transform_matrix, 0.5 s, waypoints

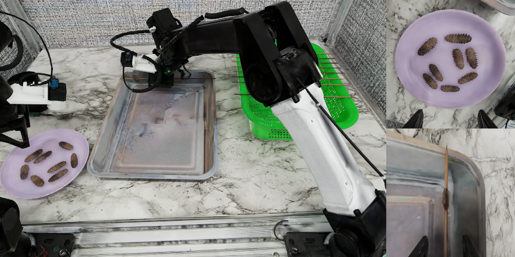R 483 100 45, 39 52 -76, 90 -2 44, 34. L 200 323 129, -1 0 -100, -92 -40 1, 55. Camera -124 -39 500, 66 2 -75, 0 -100 -2
right matrix: -0.215 0.897 0.386 0.483 0.851 -0.022 0.525 0.100 0.480 0.441 -0.759 0.045; gripper: 0.034
left matrix: 0.397 -0.918 -0.006 0.200 -0.918 -0.397 0.000 0.323 -0.002 0.006 -1.000 0.129; gripper: 0.055

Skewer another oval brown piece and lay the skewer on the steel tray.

right matrix: -0.046 0.841 0.539 0.472 0.846 -0.254 0.468 0.070 0.531 0.477 -0.700 0.127
left matrix: 0.397 -0.918 -0.007 0.201 -0.918 -0.397 -0.011 0.314 0.007 0.011 -1.000 0.119
